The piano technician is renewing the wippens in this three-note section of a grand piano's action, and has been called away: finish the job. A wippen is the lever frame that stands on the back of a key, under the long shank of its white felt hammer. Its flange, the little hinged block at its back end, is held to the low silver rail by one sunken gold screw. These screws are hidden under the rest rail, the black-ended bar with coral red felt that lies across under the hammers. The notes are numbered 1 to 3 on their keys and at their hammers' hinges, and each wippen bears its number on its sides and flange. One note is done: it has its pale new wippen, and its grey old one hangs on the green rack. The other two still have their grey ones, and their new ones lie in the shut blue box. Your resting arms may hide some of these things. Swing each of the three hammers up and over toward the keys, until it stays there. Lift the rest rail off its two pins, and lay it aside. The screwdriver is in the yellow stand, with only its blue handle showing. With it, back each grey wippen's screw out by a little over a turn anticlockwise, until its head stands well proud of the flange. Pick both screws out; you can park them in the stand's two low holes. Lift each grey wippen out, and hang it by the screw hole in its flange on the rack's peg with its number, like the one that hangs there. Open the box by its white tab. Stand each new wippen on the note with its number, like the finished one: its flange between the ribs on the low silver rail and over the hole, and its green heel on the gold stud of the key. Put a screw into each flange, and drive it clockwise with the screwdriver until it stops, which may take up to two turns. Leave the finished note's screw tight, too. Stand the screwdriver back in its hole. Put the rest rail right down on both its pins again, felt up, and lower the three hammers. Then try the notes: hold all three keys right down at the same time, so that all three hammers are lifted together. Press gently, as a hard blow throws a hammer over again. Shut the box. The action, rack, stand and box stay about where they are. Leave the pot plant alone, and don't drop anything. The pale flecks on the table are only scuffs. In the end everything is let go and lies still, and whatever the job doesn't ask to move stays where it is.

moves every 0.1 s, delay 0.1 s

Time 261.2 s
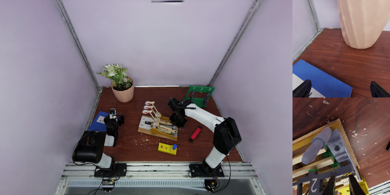C550 R553699347501600501579500438019 L437698373482528594598508516087

R503499497
R502500499
hold
hold
hold
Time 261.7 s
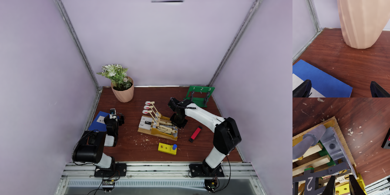C550 R554699346502600498579497438019 L437698373482528594598508516087

R501502502
R503504502500501499500
R503505502
R503507502499501499500
R503507502498501499500
R502508503
R502507504499501499500
R501506505499501499500
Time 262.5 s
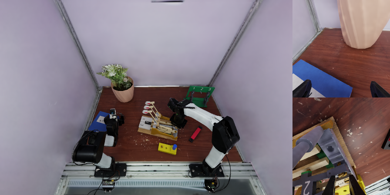C550 R554701346504600496578495438019 L437698373482528594598508516087

R501504504
R501503503
R501501502
R501501502
R501501502
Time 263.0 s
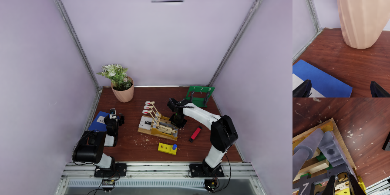C550 R554702346504600495578493438019 L437698373482528594598508516087

R501500502
hold
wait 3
R500502501
R500503502
R500505502499500499500
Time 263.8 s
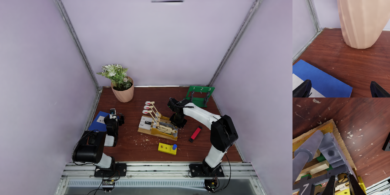C550 R554702347504600495578494437019 L437698373482528594598508516087

R500506501
R500505501
R500503500
R500503500499498499500
R501503500499495499500
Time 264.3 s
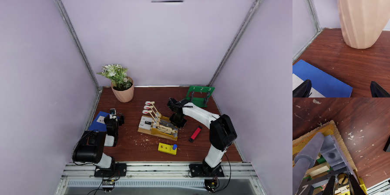C550 R554703347505600494578493437019 L437698373482528594598508516087

R501503500499493500500
R501503500499491500500
R501503500499493500500
R500503499499495500500
R500503499499497500500
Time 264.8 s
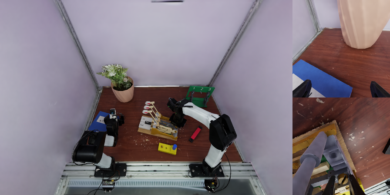C550 R554703348505600494581493442019 L437698373482528594598508516087

R500503499
R500503499
R500503499
R500503499
R500503499
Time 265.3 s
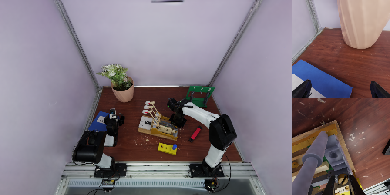C550 R554703348505600494582493444019 L437698373482528594598508516087

R500502499
R500502499
R500502499
R500502500
R500502500
R500502499499496500500
R500502499499493500500
R500502499499490500500
R500502499499488500500
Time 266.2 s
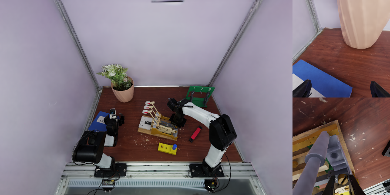C550 R554703348505600494584493447019 L437698373482528594598508516087

R500500499499491500500
R500498498500494501500
R499497498501497501500
R499495497
R499496497501499501495
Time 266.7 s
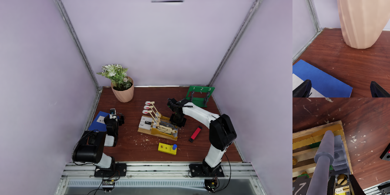C550 R555703348505600494588493454019 L437698373482528594598508516087

R499496497501499501495
R500496497
R500496497
R500496498
R500496498
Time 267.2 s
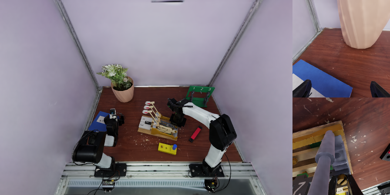C550 R555703348505600495589493454015 L437698373482528594598508516087

R500496497
R500496497
R500497497
R500499497499499500500
R500501497
R500502497497500499500
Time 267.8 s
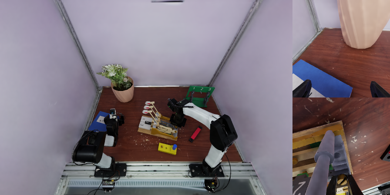C550 R555703348505600496589494454015 L437698373482528594598508516087

R500502497
R500502498
R500502497
R500502497
R500502497
R500502497
R500502498
R500502498
R500502498
R500502498
R500502498
R500502498
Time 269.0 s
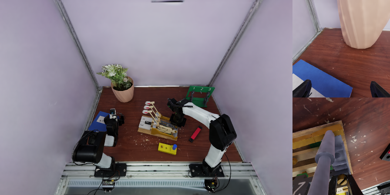C550 R555703348505600494589493454015 L437698373482528594598508516087

R500502498
R500502498
R501502498
R500501498
R500500498500499500500
R500500498500499500494
R500500498500499500494
R500500498500500500490
R500500498500500500494
R500501498500500500495
R500501498500499500495
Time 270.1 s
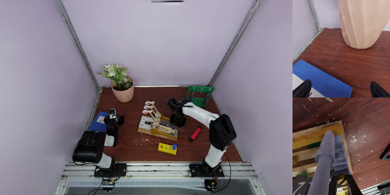C550 R555703348505600494589493454014 L437698373482528594598508516087

R500501498
R500500498
R500501498
R500501498
R500501498
R500500498
R500501498
R500501498
R500501498
R500501498
R500500498
R500501498
R500500498
R500499498
R500498498
R500497498501499500490
R500497498
R500496498502499501490
R500496498
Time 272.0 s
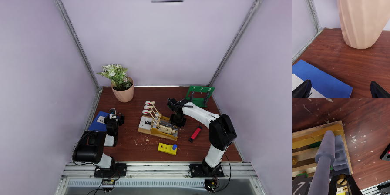C550 R555703348505600494589493454014 L437698373482528594598508516087

R500496498
R500496498
R500496498
R500496498
R500496498
R500496498
R500496498
R500496498
R500496498
R500496498
R500496499
R500496499
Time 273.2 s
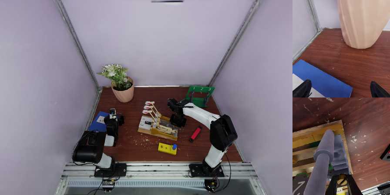C550 R555703348505600495589494455014 L437698373482528594598508516087

R500496499
R500496499500496500490
R500495499500492500490
R500495499500489501490
R500495499500487501490
R500494499500486501490
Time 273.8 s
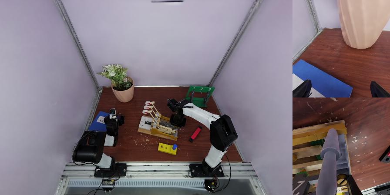C550 R554703348505600496592494461014 L437698373482528594598508516087

R500494499500486501490
R500494499500490501490
R500494499500494501490
R500494500500497501490
R501494499
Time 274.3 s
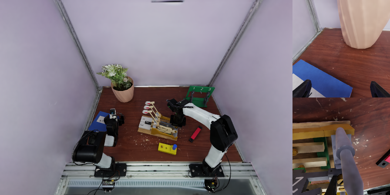C550 R554703348505600496596494473014 L437698373482528594598508516087

R500494499
R500494499
R500495499
R500496500
R500497500
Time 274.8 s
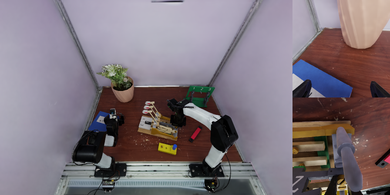C550 R554702348505600496597494474014 L437698373482528594598508516087

R500498500
hold
hold
hold
hold
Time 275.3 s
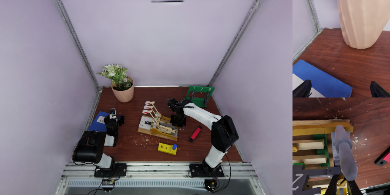C550 R555702347505600496597494474014 L437698373482528594598508516087

hold
R499500502
R499501502
R499501502
R499501502
R499501502
R500501502501492500490
R501501503500485500490
R502501503500478501490
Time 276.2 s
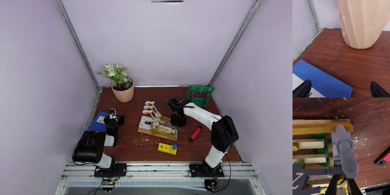C550 R555701347505600496597494477014 L437698373482528594598508516087

R503501503500475501490
R503501502500473500490
R502501502500472500490
R502501502500479500490
R502501502500487500490
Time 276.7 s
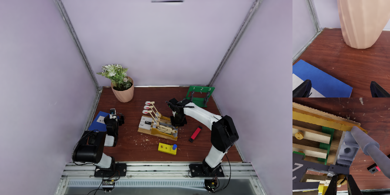C550 R555701347504600495600496507014 L437698373482528594598508516087

R502501502501493499490
R502501502501497499490
R502501502
R502501502
R502501502
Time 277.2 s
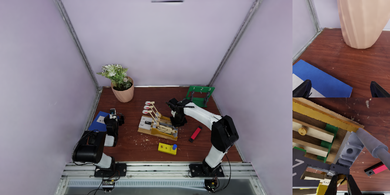C550 R555701347504600495599497515014 L437698373482528594598508516087

R502501502
R502501502
R501501501
R501501501
R501501501
R501501501
R501501501
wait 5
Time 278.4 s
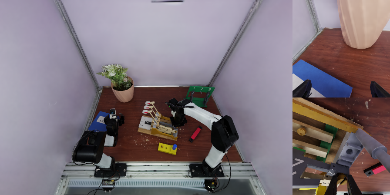C550 R555702347505600496599496515014 L437698373482528594598508516087

hold
hold
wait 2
R499500500499492500490
R498500500499485501490
R497500500499479501490
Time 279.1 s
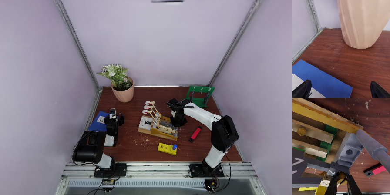C550 R555702347505600496598496517014 L437698373482528594598508516087

R497500500499476501490
R497500500499475501490
R498499500499475501490
R498499501499482501490
R498499501499488501490
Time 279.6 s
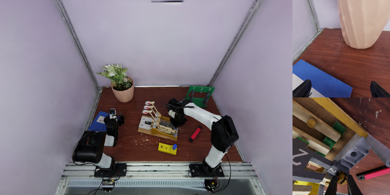C550 R555702348505600496591497541014 L437698373482528594598508516087

R498499500500493500490
R498499500500496500490
R498499500
R498499500
R498499500
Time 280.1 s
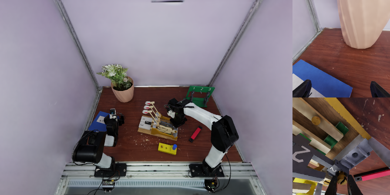C550 R555702348505600496588497547014 L437698373482528594598508516087

R498499500
R498499500
R498499501
R498499501
hold
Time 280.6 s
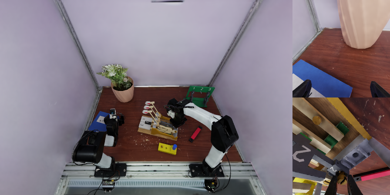C550 R555702347506600496588497548014 L437698373482528594598508516087

R498500501
R498500501
hold
hold
hold
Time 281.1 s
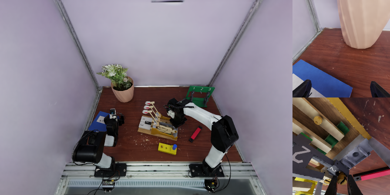C550 R555701348506600497587497548014 L437698373482528594598508516087

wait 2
R499501500
R499500500
R499497500501500501490
R499495499
R499493499502499502490
R499490498503499503490
R500486498505499503490
R500482498506499504490
R500480498507500504490
R501481498506500504490
R501487498504500503490
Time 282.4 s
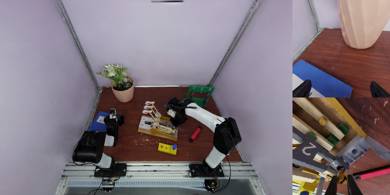C550 R554697348503600501587497549014 L437698373482528594598508516087

R501491498503500502490
R501494497
R501494497
R502494497
R502494498
R502496498
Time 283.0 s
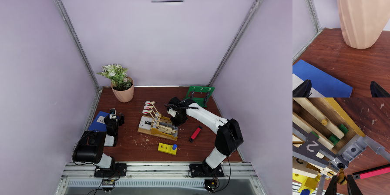C550 R554695348501600503587497549014 L437698373482528594598508516087

R502499498
R501502498
R501502499
hold
hold
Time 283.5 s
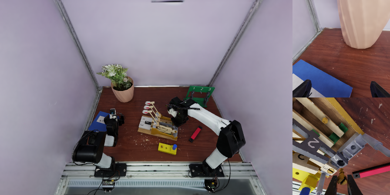C550 R554694347501600504587497549014 L437698373482528594598508516087

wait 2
R494483483498490499490
R488466465496479498490
R472464454499467499490
R461468453503459502490
R459496453503458503490
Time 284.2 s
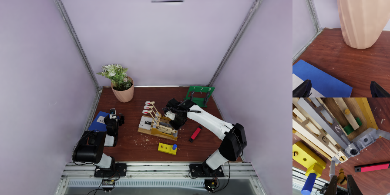C550 R548687338500600504575497566014 L437698373482528594598508516087

R459519457503459502490
R468539464502466501490
R471546471502471501490
R478543480502478502490
R482540484501483502490
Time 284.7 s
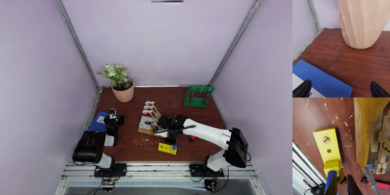C550 R537697319500600504536497593014 L437698373482528594598508516087

R488528491500489501490
R494518495499494499490
R495510499500497499490
R496508499
R498509498
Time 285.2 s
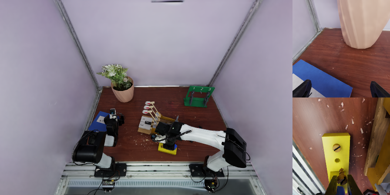C550 R534705315498600504526497597014 L437698373482528594598508516087

R499509498
R499508498
R499507499
R499506499
R499506499
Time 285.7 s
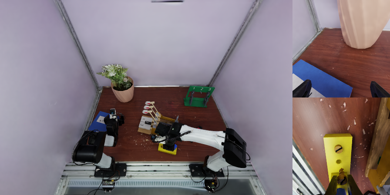C550 R534705315498600504525497597014 L437698373482528594598508516087

R500506499
R500505500
R500503500
hold
hold
hold
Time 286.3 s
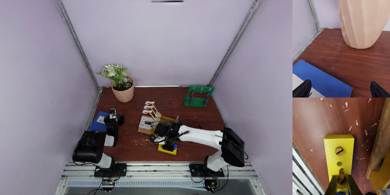C550 R534707315499600503524497597014 L437698373482528594598508516087

R499501500499500499490
R499503499
R498504499499499498490
R496503499
R496503500499499499490
R496502501499499499490
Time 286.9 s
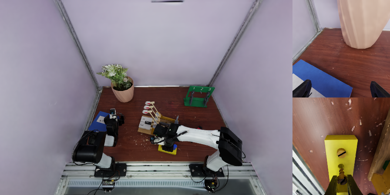C550 R534709314502600502523498597014 L437698373482528594598508516087

R496502502
R496502503499500499490
R496501503
R496500502
R497498502
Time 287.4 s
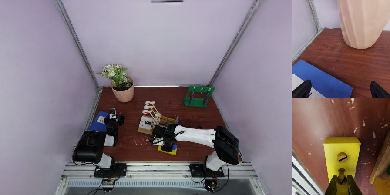C550 R534711314504600501523498597014 L437698373482528594598508516087

R497498502
R497497501
R497497501
R498497501
R498497501
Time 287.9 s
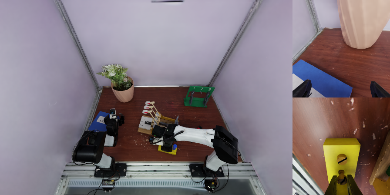C550 R533711314504600501523498597014 L437698373482528594598508516087

R499498501
hold
hold
hold
hold
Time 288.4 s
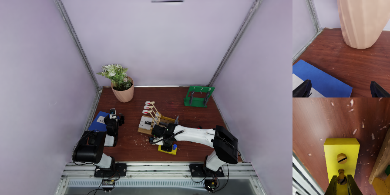C550 R533711314505600500523499597014 L437698373482528594598508516087

R499503501499500499490
R499507500498500497490
R499507500
R499505500
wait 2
R499500500501500501514
